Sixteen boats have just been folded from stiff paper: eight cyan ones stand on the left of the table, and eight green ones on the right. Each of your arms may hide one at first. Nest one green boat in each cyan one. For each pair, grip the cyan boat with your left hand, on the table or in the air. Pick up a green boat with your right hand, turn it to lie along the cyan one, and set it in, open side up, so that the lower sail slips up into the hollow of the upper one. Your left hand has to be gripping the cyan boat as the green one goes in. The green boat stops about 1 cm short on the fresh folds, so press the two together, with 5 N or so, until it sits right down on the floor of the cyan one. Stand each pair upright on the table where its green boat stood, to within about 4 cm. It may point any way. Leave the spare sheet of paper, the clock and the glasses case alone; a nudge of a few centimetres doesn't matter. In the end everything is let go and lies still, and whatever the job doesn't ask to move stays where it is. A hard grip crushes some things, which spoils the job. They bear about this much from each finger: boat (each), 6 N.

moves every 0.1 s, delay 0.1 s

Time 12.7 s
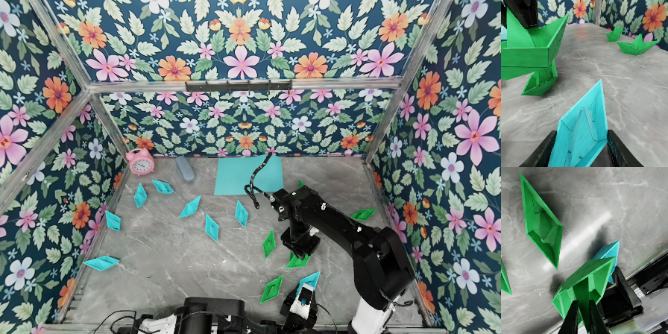C548 R532697329510597477575477438009 L537716311543527586589500455049

R499493499 L501501499
R499493499
R499494499 L498501501
R499497499 L498501501
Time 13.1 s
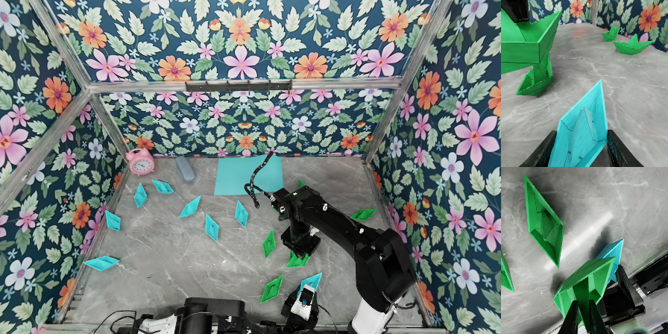C548 R532696329509597478575479437009 L538716310545527585589499454049

L498501501
L498501501
L498501501
L498501501
L498501501
L498501501
R505498490 L498501501
R509496480 L498501500
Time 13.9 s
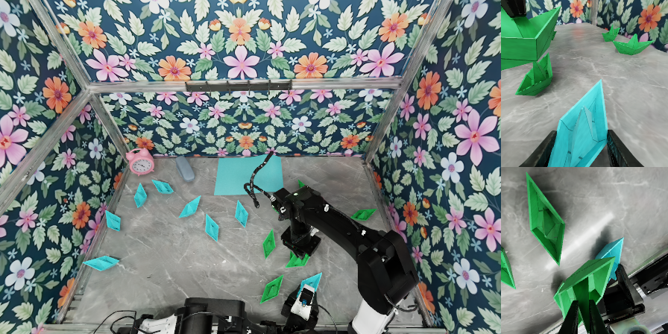C548 R532695328509597479575480437009 L538716310545527585589499454049

R512492473 L498501501
R511490474 L498501501
R510493476
R511497476
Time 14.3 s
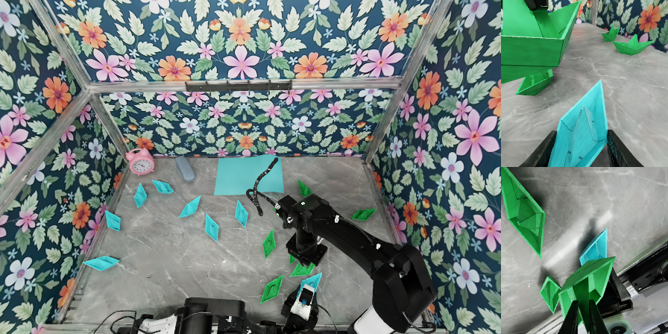C548 R535693320508598480576481438009 L538716310545527585589499454049

R510500479498498498500
R509502482498495498500
R506504488498492499500
R506505492499490499500
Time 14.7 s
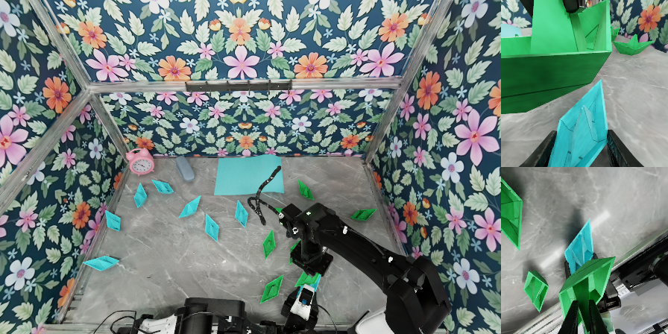C548 R537694314509597479577480439009 L538716310545527585589499454049

R504506497500489499500
R502507500501488500500
R501508503501490500500
R502508504502493500500
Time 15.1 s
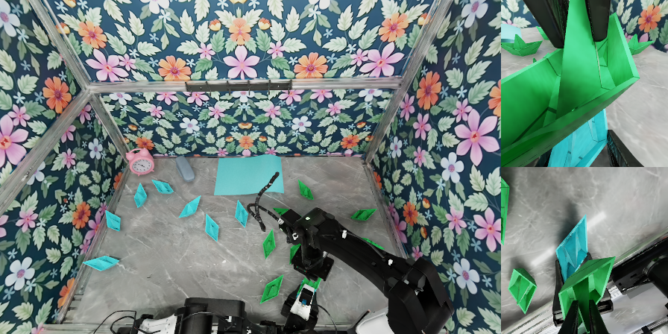C548 R538695311511597478581479445009 L538716310545527585589499454049

R502507505502496499500
R502506504502497499500
R501504505502497499500
R501504504501497499500
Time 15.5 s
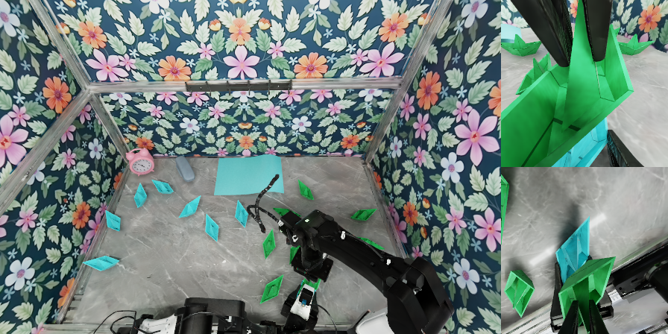C548 R538697311511597479583479448009 L538716310545527585589499454049

R501504504501497499500
R502504503501497499500
R502504503
R502503503
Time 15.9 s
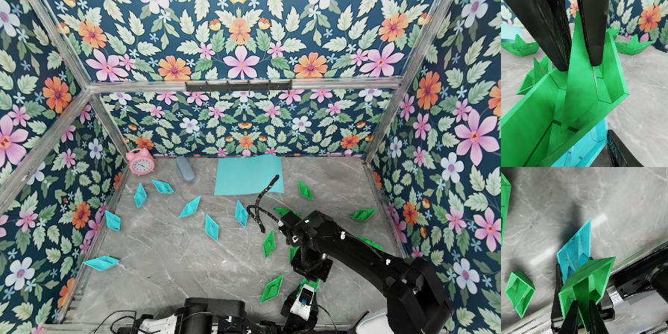C548 R538698311511597479583480449009 L538716310545527585589499454049

R502504503
R502505503
R502507503
R502508504
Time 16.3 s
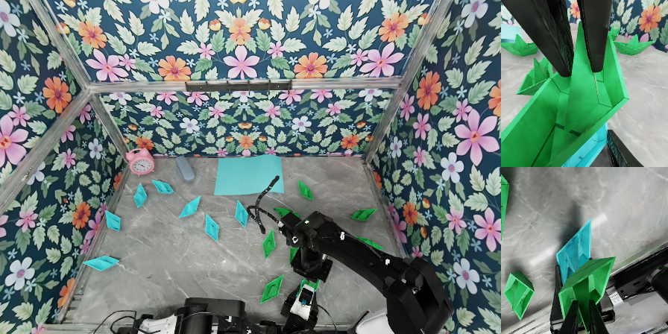C548 R538699311511597479583480449009 L538716310545527585589499454049

R502511504
R502513504
R502516504
R502518504
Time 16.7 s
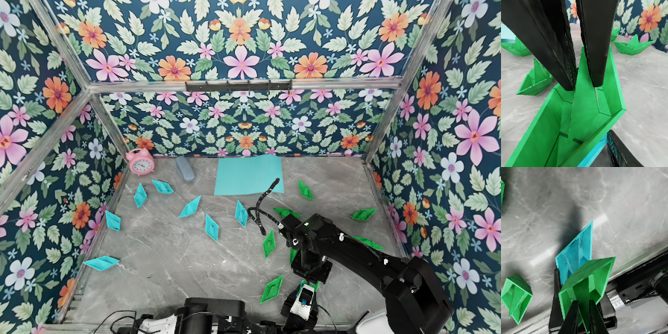C548 R538701311510597480584480449009 L538716310545527585589499454049

R502519505
R501519505
R502519505
R503519504
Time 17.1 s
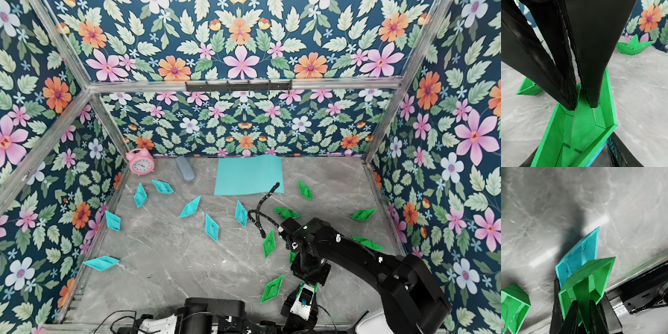C548 R538705311510597480584481449009 L538716310545527585589499454049

R503519503
R504518502
R504515502
R503513502
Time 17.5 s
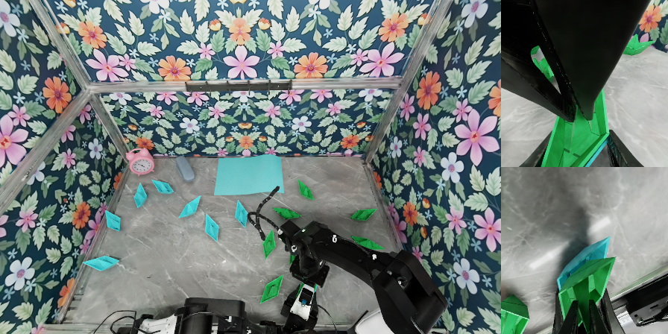C548 R538711312510598481584482449009 L538716310545527585589499454049

R502512502
R502512503
R502512503
R502510503
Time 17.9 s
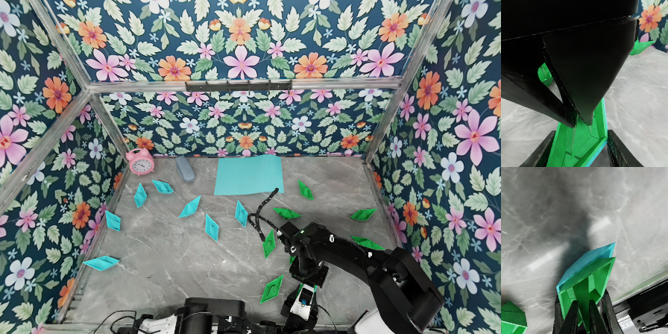C548 R538713312511598481584481449009 L538716310545527585589499454049

R502509503
R501508503
R501508502
R502505501
R503502500
R502502500
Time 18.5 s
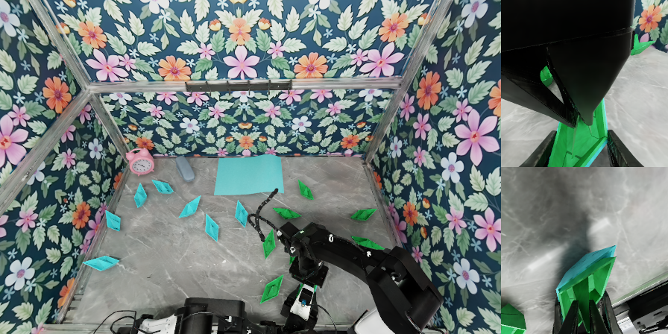C548 R538713312511598481584480450009 L538716310545527585589499454049

R502502499
R502502499
R502502500
R503502500
R502502500
R502502499
R502502499
R502502499
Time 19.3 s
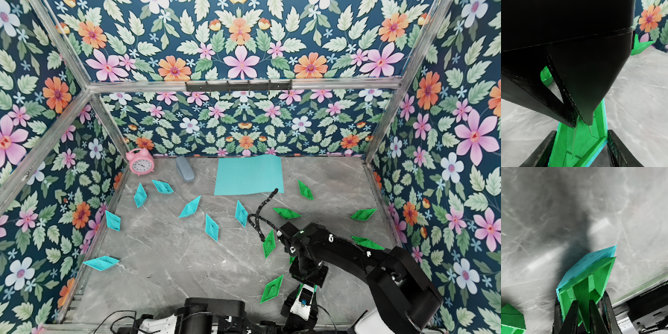C548 R538713312511598481585480450009 L538716310545527585589499454049

R502502499
R502502499
R501501499
R501501499
R501492499499501499531 L500499499500500500525
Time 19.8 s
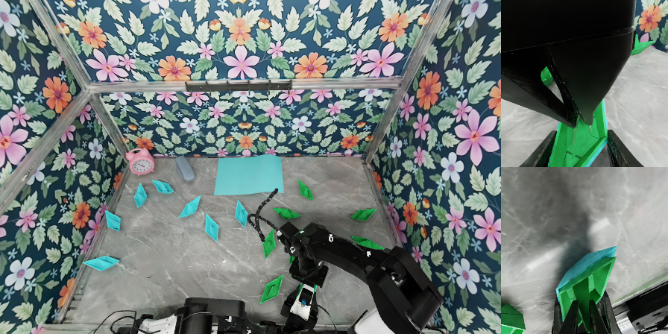C548 R538713312512598481585480451009 L538716310545527585589499454049

R502482499499501499531 L500498499500500500525
R497473504501501501518 L499486493500500498514
R491465512503501503500 L500472487499500495500
R485468519504501506500 L495457484499499493500
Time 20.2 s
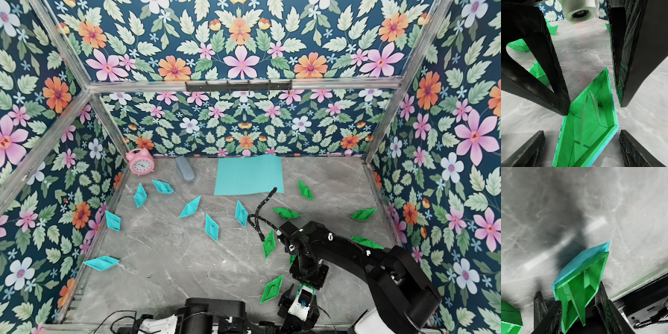C548 R538711312513597479585478451040 L535720310543531585588506453073

R483473521505501507500 L491444484500498492500
R483479520504502507500 L490437485500498490500
R480484522503502508500 L482439495501494489500
R477486526504502509500 L474445504501492490500
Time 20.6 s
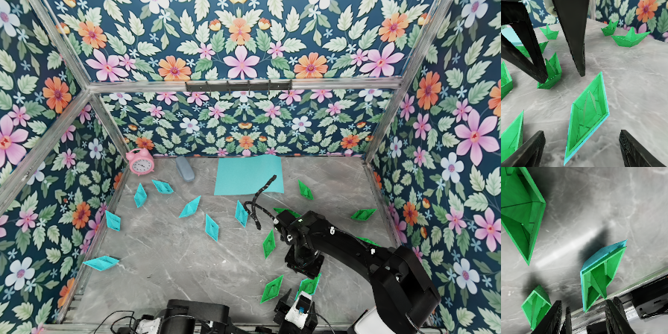C548 R533705319507599484586486450040 L532710304544532584587507451073

R479488524504502508500 L474455507501492491500
R475489528505502510500 L473464516501491491500
R470490533507502512500 L472470523501490491500
R466490539508502514500 L469474530502489491500
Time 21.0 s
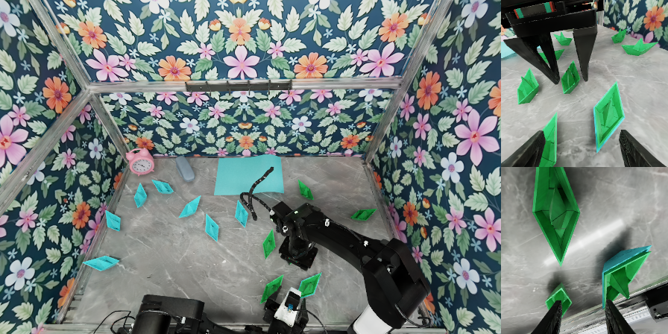C548 R528704325502599486586491449040 L523703305540532586589507455073

R463491542509502514500 L468474533502489490500
R463492543509502515500 L470473532502489488500
R462493543510502515500 L473472531502490487500
R465496541510502514500 L475471530503490486500
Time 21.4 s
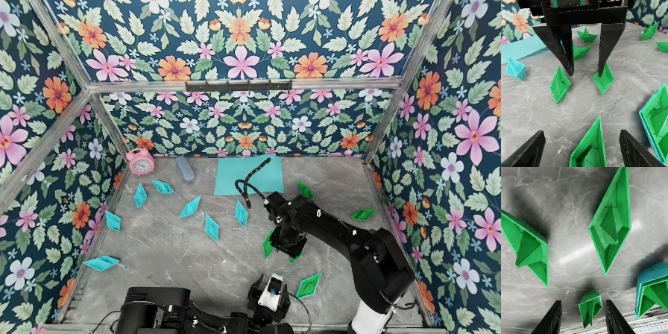C548 R519704336491599491585503448040 L510704315531534589593511464073

R466498540509502514500 L476472530503491486500
R472502534508502512500 L476473530503492487500
R477504528507502511500 L477473530503492487500
R483499520507501508500 L478474530503493487500
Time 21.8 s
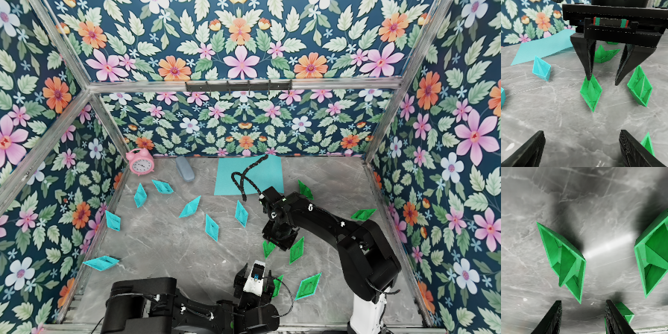C548 R512708344484599496584512447040 L498703325522533592596510473073

R487495515506501507500 L479474530503494487500
R491493511504501505500 L479475530503494488500
R493493508503501504500 L480475530504494488500
R495493507502501504500 L481475530504494487500
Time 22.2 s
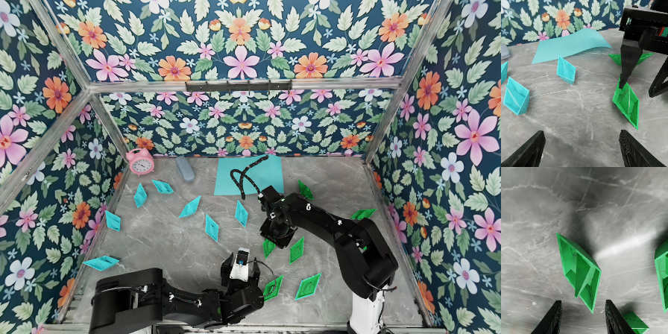C548 R510709347481598499584516448040 L486703334514533593598510482073

R495493507502501504500 L480475530505495488500
R495493506502501503500 L479475531505495488500
R496494505502501502500 L480474532506495488500
R497494504 L480474532506495488500
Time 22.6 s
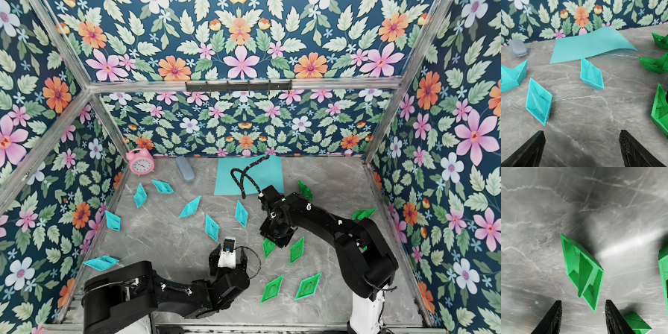C548 R509709347479598500583518447040 L475703343506534594599510490073

R497494504 L481475532507496489500
R498495503 L481476532507496489500
R499496502 L482476532508496489500
R500498500 L492475525508498489500
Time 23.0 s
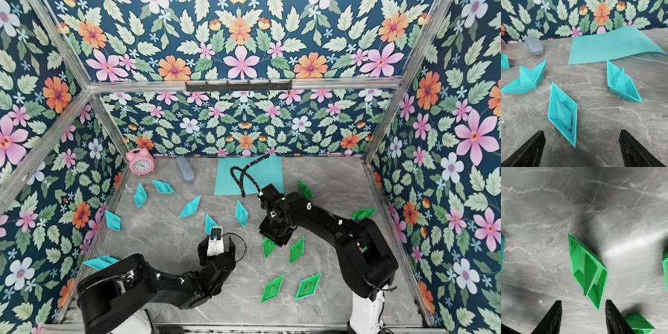C548 R508708348478598501583519448040 L464704352498535594600509499073

L494479522509499490500
L495482520508500491500
L492485521508498492500
L496482519509499492500
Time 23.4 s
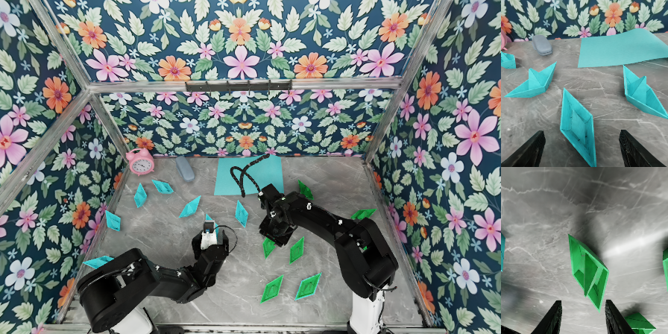C548 R508708348478598501583519447040 L458705357495535593600507502073

L501482517509500492500
L502482515509500492500
L502483514509500492500
L502483513509499492500
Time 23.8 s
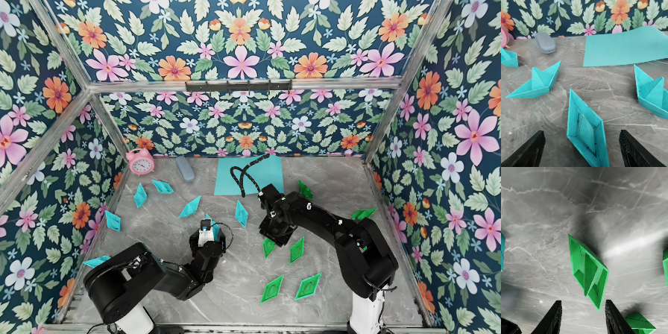C548 R508708348478598501583519447040 L455707360494536593600507504073

L502483513510499492500
L503480512510499492500
L504481511510500492500
L505481510510500492500
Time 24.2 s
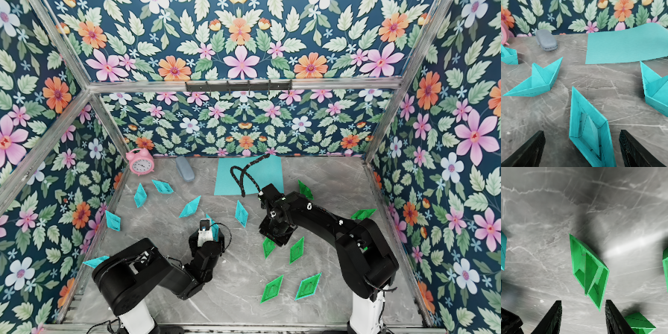C548 R508708348478597501583520447040 L454709361493536593600508504073

L505481510509500492500
L505479510509500492500
L506476510510500492500
L506476510510499492500
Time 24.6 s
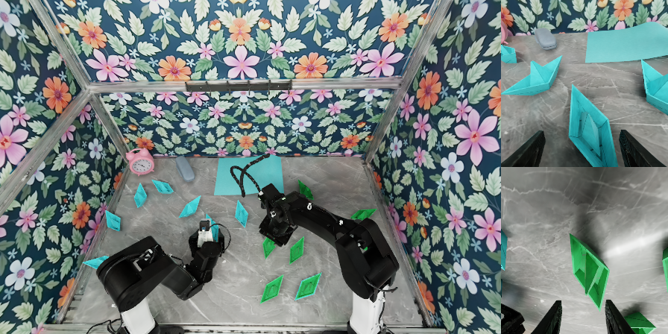C548 R508708348478597501583520447040 L454710361494536593600507504073

L505477509509499493500
L505477509509499493500
L505478508508499494500
L504480507507499494500
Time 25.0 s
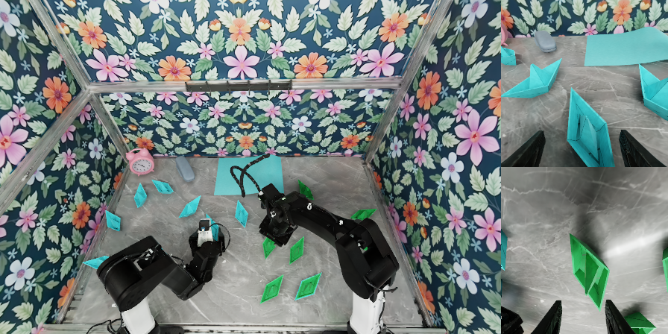C548 R508708348478597501583520447040 L454709361494534594600505504073

L503483506506499496500
L502486505505499497500
L501492504503499498500
L500497502
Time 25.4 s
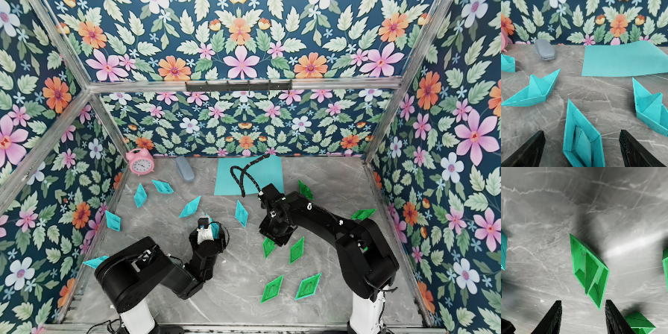C548 R508708348478597501583520447040 L456705363496529596600500504073

hold
hold
hold
hold
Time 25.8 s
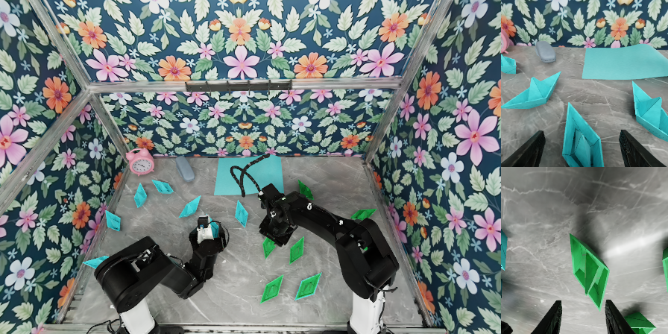C548 R508708348478597501583520447040 L456704364495528596600500505073

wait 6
R501506500500500500480 L500510499499501500493
R501511501500500500480 L500518499499501500493
R501511501500500500489 L500518499499501500495
R499511504 L500521498
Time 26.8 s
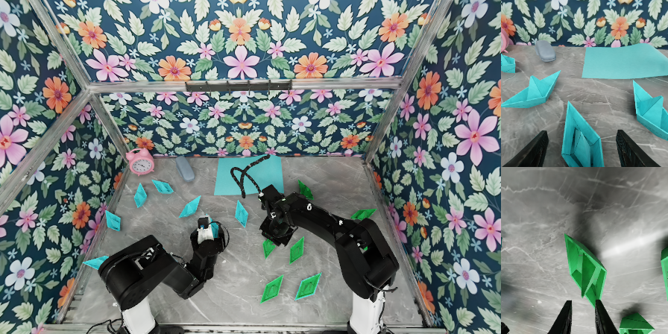C548 R509709348478598501583519447021 L456707364495528596600500505067

R499512505 L500516499
R499514505 L500516499
R500515504 L500515499
R500515504 L500512499
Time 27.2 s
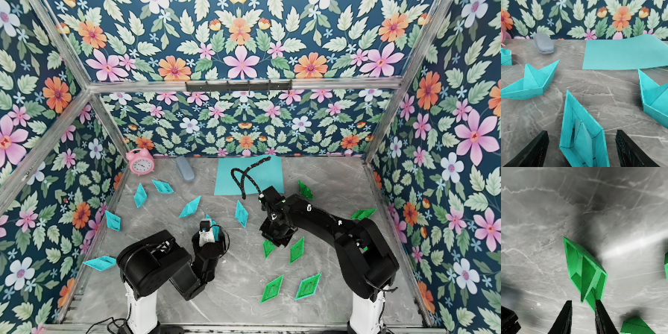C548 R509710348477597502583520447021 L455712364495529596600501505067

R501515503 L500508499
R501516503 L500508499
R501516503 L500509499
R501517503 L499513498
